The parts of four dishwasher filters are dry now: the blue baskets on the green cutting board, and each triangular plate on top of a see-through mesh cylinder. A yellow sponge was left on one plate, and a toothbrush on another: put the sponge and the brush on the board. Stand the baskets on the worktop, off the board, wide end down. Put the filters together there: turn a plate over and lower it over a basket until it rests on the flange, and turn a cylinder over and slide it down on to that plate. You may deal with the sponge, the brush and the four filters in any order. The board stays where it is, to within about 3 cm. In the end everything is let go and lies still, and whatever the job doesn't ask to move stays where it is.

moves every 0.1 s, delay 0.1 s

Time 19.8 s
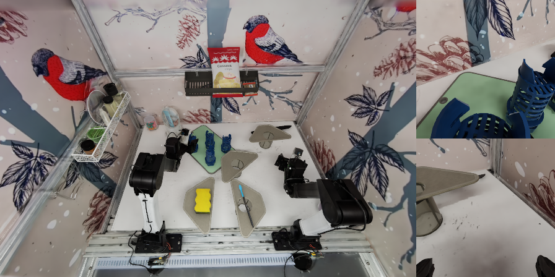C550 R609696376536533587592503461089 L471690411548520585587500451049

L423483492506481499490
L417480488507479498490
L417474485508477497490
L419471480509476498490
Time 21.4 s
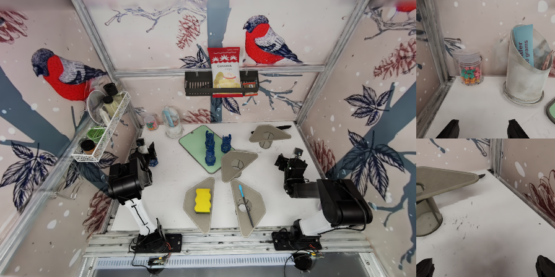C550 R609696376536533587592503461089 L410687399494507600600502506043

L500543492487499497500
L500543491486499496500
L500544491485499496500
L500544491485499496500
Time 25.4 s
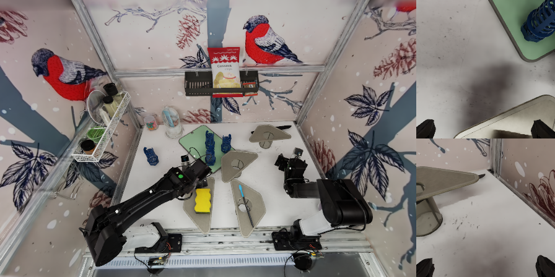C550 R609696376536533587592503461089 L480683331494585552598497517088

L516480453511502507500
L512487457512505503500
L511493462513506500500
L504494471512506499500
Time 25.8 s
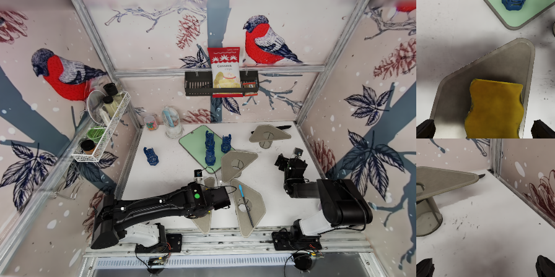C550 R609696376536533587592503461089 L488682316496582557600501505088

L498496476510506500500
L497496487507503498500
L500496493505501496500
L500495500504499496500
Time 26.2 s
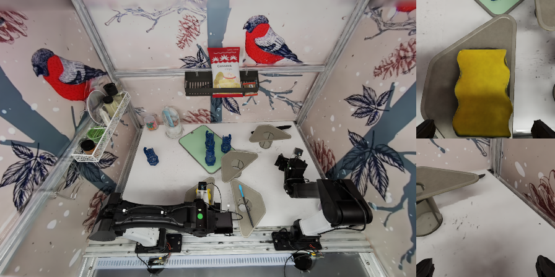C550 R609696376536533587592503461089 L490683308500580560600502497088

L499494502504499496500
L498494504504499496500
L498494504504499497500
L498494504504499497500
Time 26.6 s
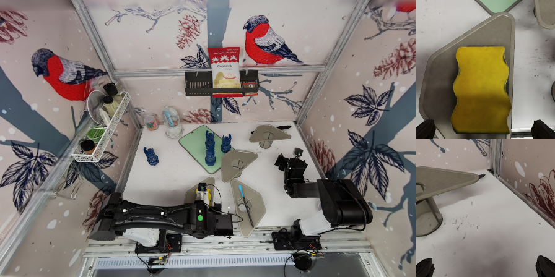C550 R609696376536533587592503461089 L490683308500580560600502497088

L498494504504499496500
L498494504504499497500
L499495503503499497500
L500496502
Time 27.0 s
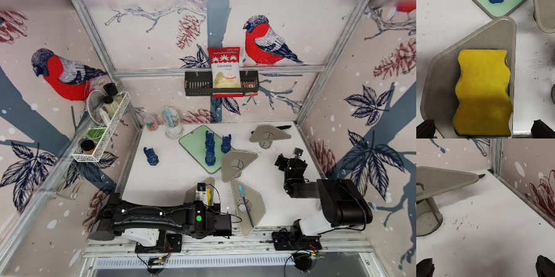C550 R609696376536533587592503461089 L489682309502578563600500498088

L501498501
hold
hold
hold
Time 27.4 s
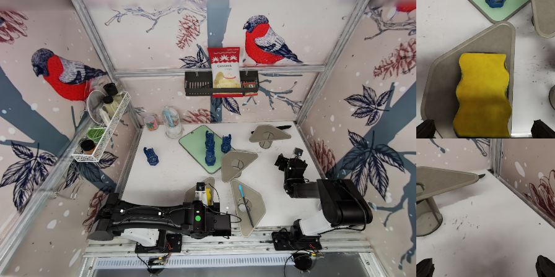C550 R609696376536533587592503461089 L489682309502577564600499498088

L500504503499501501500
L500509507498503502500
L500517515498503501500
L502524522498503501500
L502526522499502501500
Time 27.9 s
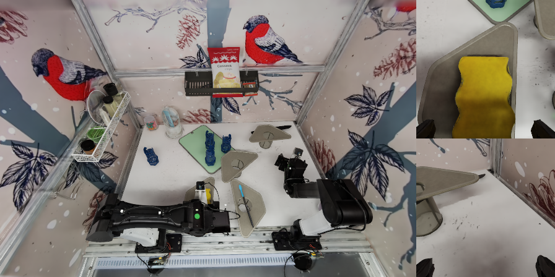C550 R609696376536533587592503461089 L488686313501577564600500499088

L505525519
L507519512498503499500
L508513507498502498500
L508508502498502498500
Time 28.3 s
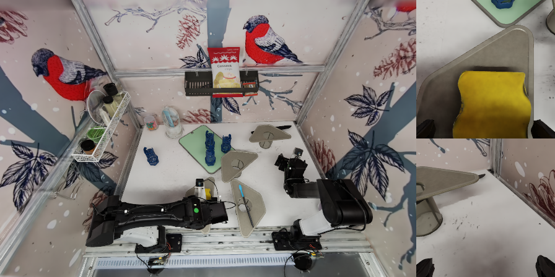C550 R609696376536533587592503461089 L488691318500576565600500499088

L506506500498502499500
L503506500497502501500
L502506499497502501500
L501506499497502502464
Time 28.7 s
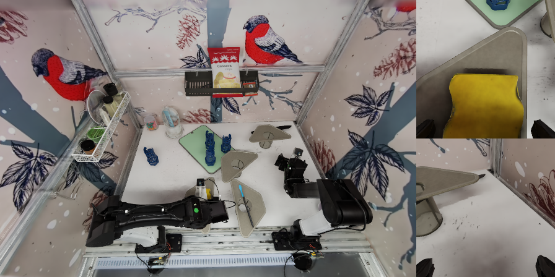C550 R609696376536533587592503461089 L489691319502576565600498498088

L500505499497501501464
L500504499498501501480
L500503499
L500503499
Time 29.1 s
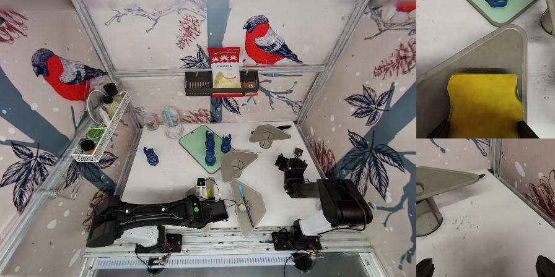C550 R609696376536533587592503461089 L489692319503577564600499497057

L500502499
L498490499499500500506
L497478498
L497466500499499502500
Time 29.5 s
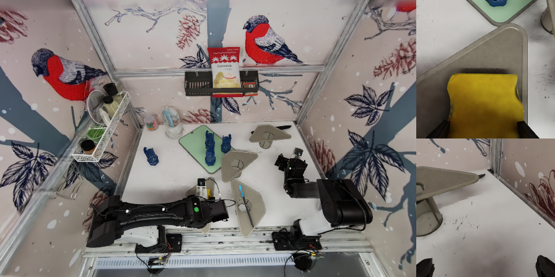C550 R609696376536533587592503461089 L489692318502578563600500497057

L497456502499499504500
L504450512498500505500
L508451520495501508500
L515457536491504509500
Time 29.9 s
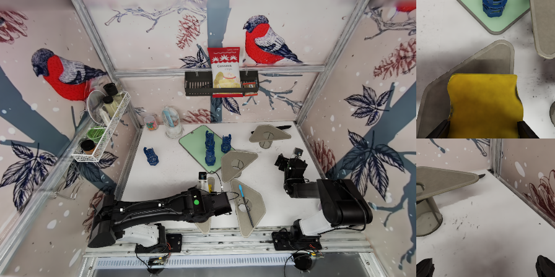C550 R609696376536533587592503461089 L492678322500579561600501499057

L520463545488509509500
L523472560488512505500
L527478568489516501500
L523486573492518498500
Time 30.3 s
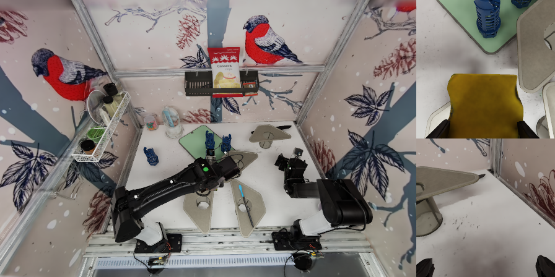C550 R609696376536533587592503461089 L498669342497586551600506496057

L519489575494520496500
L512492575497522495500
L508492577500522494500
L499492576502523494500
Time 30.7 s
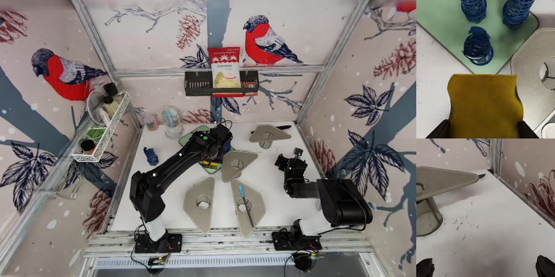C550 R609696376536533587592503461089 L499670367505590543598502483057

L493492576504524493500
L482490574506524493500
L474489571508524493500
L467490566510523494500
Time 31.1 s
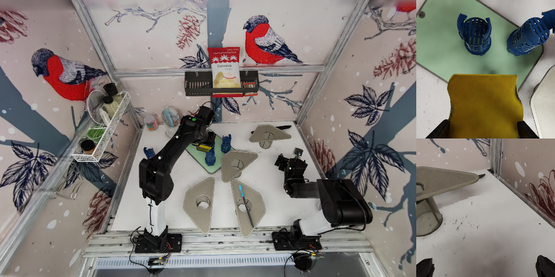C550 R609696376536533587592503461089 L487671394518590541594497465057

L463492563512523494500
L466499556513523495500
L470505552513523495500
L483520544512522496500
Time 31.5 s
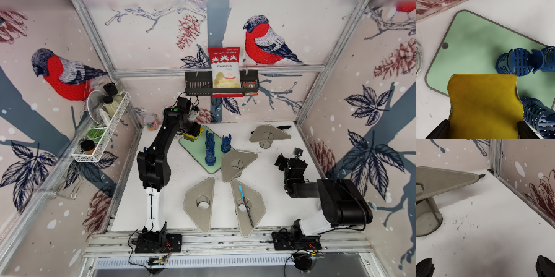C550 R609696376536533587592503461089 L473675409527587542588496453057

L493531540511522496500
L505543538512520495500
L513552540513518495500
L523553537513514495500
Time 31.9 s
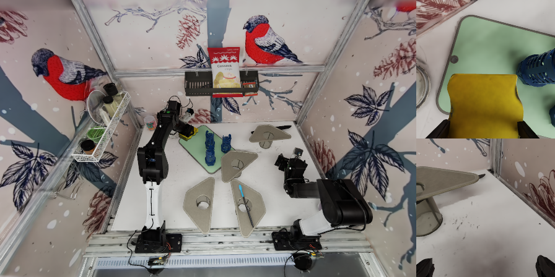C550 R609696376536533587592503461089 L468690418536584541579496439057

L529548536514511495500
L522536531513507496500
L515526529513503496500
L512518522511502496500
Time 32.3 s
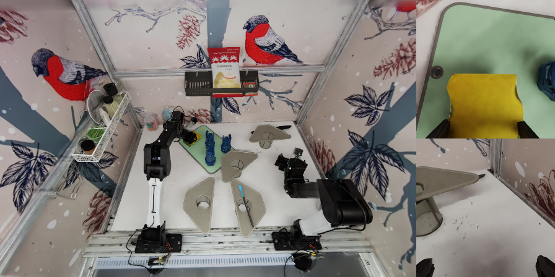C550 R609696376536533587592503461089 L471709425540581542575498434057

L510515516508502497500
L510508512507502497500
L509504510506502497500
L509501507505501497500
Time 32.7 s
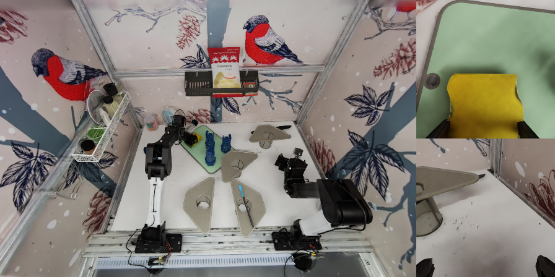C550 R609696376536533587592503461089 L472714427541579545574500433057

L508500506504501498500
L508499505503501498500
L507498504
L507498504
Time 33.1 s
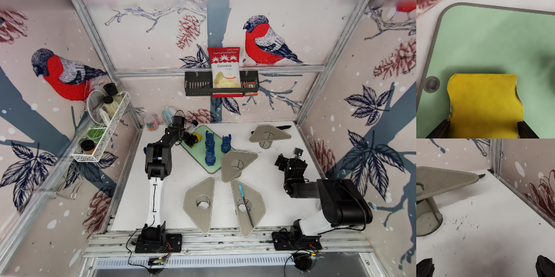C550 R609696376536533587592503461089 L472714428542578547574500433057

L507498504
L507499503502501498533
L506499502501501499533
L505500501500501499519
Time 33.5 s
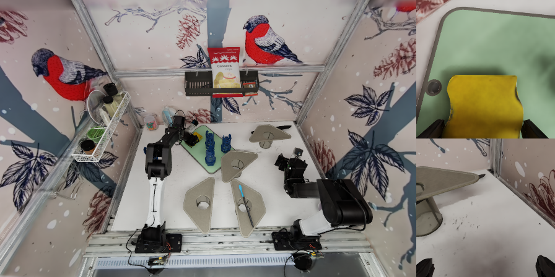C550 R609696376536533587592503461089 L473713429542577548574501433088

L504500500
L501499501
L500496502
L496473501503500500500
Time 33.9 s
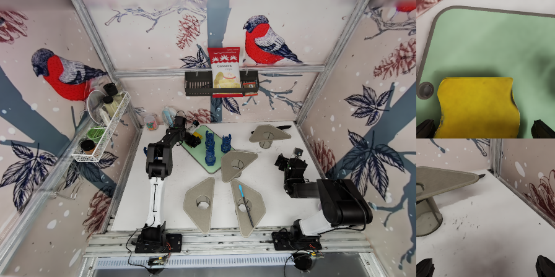C550 R609696376536533587592503461089 L474714428543577547573500432088

L491450500505499500500
L488436495504500500500
L486421492505501500500
L486419489504500499500
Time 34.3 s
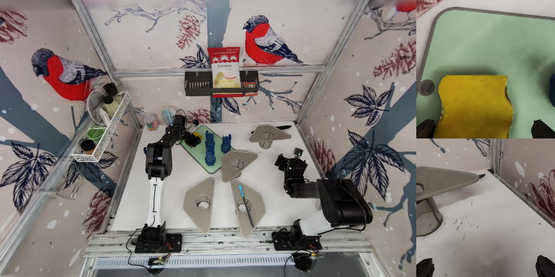C550 R609696376536533587592503461089 L474708427544578546573499432088

L484430483501499498500
L483457463489497493500
L483478446478495487500
L481484426469492479500
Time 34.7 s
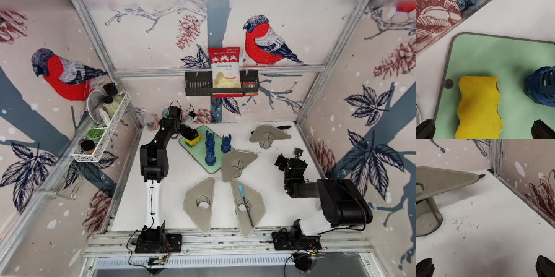C550 R609696376536533587592503461089 L469694419549578540574488434088

L480483412463490474500
L481477404465490472495
L484471402469491471495
L488472400476494470492
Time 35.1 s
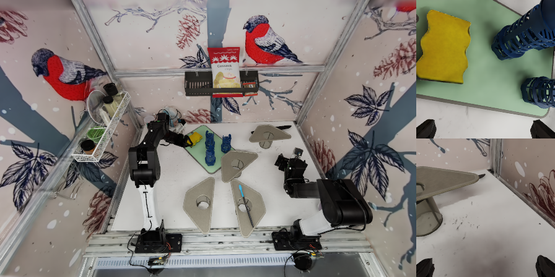C550 R609696376536533587592503461089 L462693395562575521573453451084

L491474402481495470495
L494480404485494468495
L497484407489493466500
L502490412491490463500
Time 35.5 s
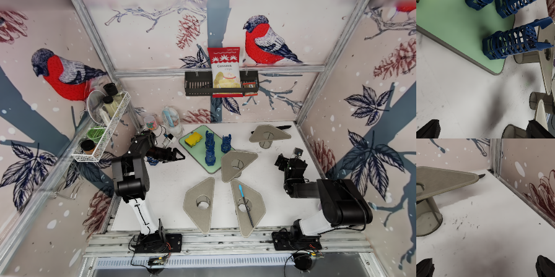C550 R609696376536533587592503461089 L458691366580558513559425471078

L504494418492486462500
L508500430492483464500
L510504439493481467500
L512502452494483474500
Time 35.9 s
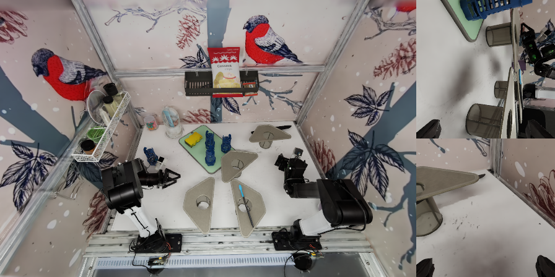C550 R609696376536533587592503461089 L458696341593530522532406491078

L513501459493485479500
L511497471493490485500
L510495478493493489500
L506493488495496493500
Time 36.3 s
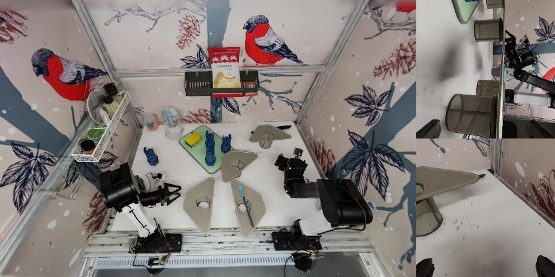C550 R609696376536533587592503461089 L462699330594516531517401500078

L504492492496497495500
L502492494496498496500
L502493494496498496500
L502493494496498496500
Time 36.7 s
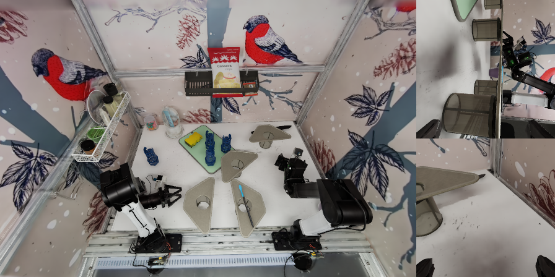C550 R609696376536533587592503461089 L462699329594515532516401499078

L502493494495498496500
L502493495495499496500
L502494496496499497500
L502495497497500498500
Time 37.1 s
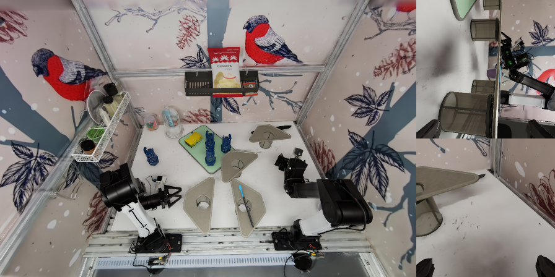C550 R609696376536533587592503461089 L463697328594513533513401502078

L501497498
hold
hold
hold
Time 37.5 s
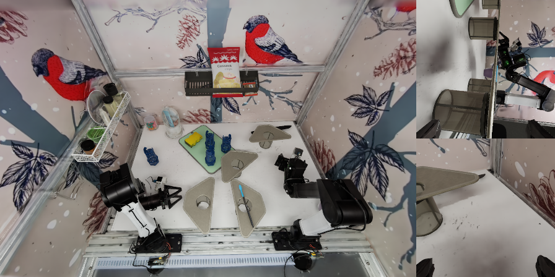C550 R609696376536533587592503461089 L463697328594513533512401505078

hold
L504500502502504501500
L508499503503507502500
L515499500502511501500
L521499495499514500500
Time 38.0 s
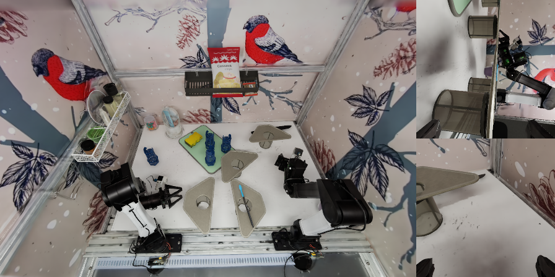C550 R609696376536533587592503461089 L466696328596513526513401502078

L524500492498515500500
L524500492498515500500
L523500490499513500500
L521500489499512500500
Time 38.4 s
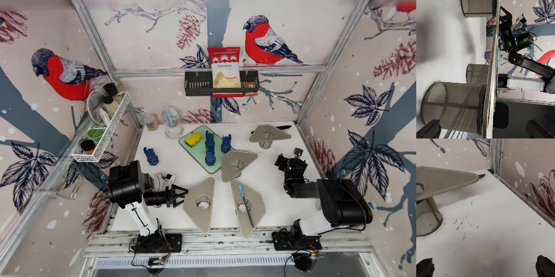C550 R609696376536533587592503461089 L473696324599513509513401501078

L515501492500509500500
L510501495501506500500
L505501499
L503501501
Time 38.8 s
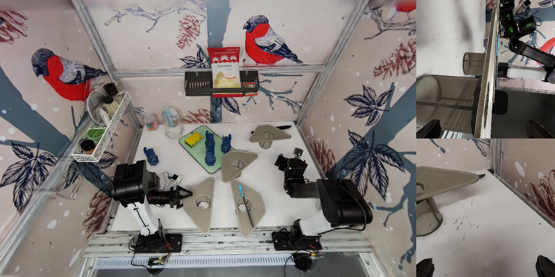C550 R609696376536533587592503461089 L476696322599513503513401501078

L502501501
L502502501
R493498502498497500500 L502502501501501500460
R486496503496494501500 L502501502501501500460
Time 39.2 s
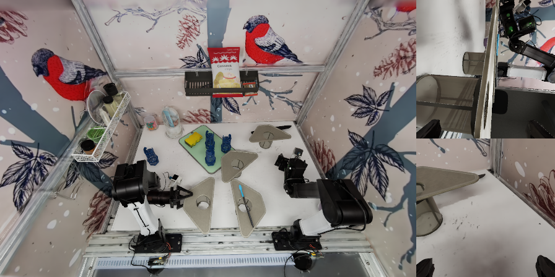C550 R609696376536533587592502461089 L476696322599513503513401501059

R474496501490489502500 L502501502501500500460
R463494500486485503500 L501502502501500500462
R450489494481480503500 L500501502500500500471
R442491486476476502500 L500501501500500500494
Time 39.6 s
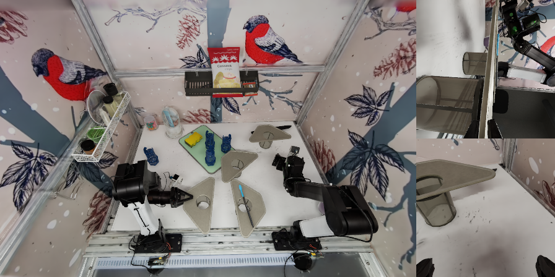C550 R600693377525541588596502472089 L477696322599513502513401499004

R432491478475472500500
R426491473475470498500
R423496468476468494500
R423497465478467492500
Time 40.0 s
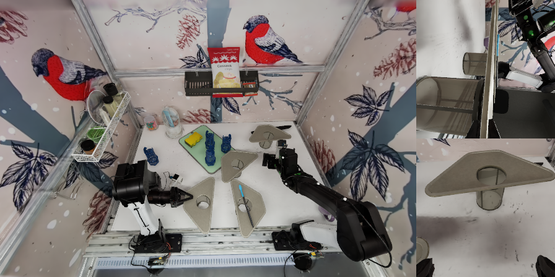C550 R573685372495558581600499507089 L477696322599513503513401499004

R426503459480467490500 L500490498
R428506456482466489500 L500480497498500500497
R432507452484466488500 L500466494497501501497
R434507449485465488500 L500455491496503502497
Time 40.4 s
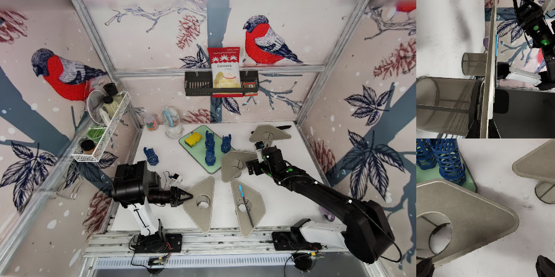C550 R550685362475569568592495539089 L477693322599513503513401497004

R437504446488465489500 L497449492498508511497
R438501445490465490500 L493448493500513520497
R440501442492465491500 L486445496511514533497
R441502441494465492500 L481445495519512542497
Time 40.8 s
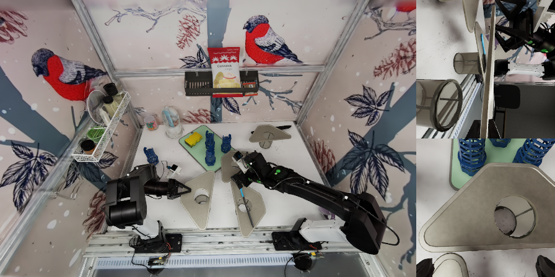C550 R528685345460578549571492570089 L475676325595530497529406481004

R442507440497466498500 L476449497529506545497
R442512442499468503500 L472454501536501545497
R447514448500472509500 L468468504539501540497
R450516454500476513500 L466477509542504538497
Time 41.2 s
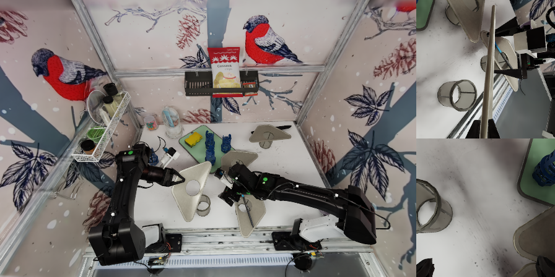C550 R510688326446578530542494590089 L469656326575565514560442444004

R461516464500481512500 L463487517542506538497
R466512472499485512500 L461490523544509539497
R475504483500491510500 L452496533542504544497
R482498490500495508500 L444499542540498548497
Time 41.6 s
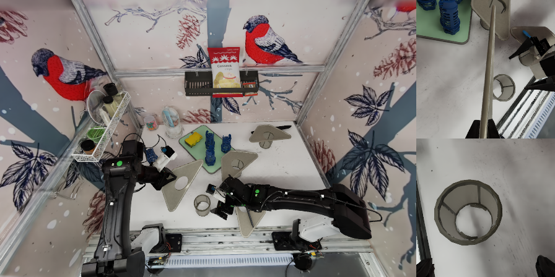C550 R500695316435573520528499596089 L458654329548579539568495427004

R488495495500497506500 L433495554536476544497
R492496496500498503500 L423487562533456537497
R496499497 L422479569534447532497
R497501496 L423473571536444529497
